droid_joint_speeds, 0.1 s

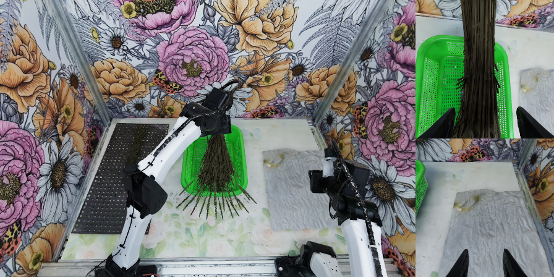R joints -18 42 42 -37 -9 -10, 252 -360 214, 80 -9 -59, -9 -100 4, 40. L joints -39 127 139 -65 -8 -35, 443 -25 255, 56 -28 -78, -10 -96 26, 72. Camera -134 60 865, 65 -5 -76, -6 -100 2

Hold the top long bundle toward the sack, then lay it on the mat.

[0.00, 0.00, 0.00, 0.00, 0.00, 0.00, 0.58, 0.00, 0.07, -0.02, 0.02, -0.01, 0.02, 0.23]
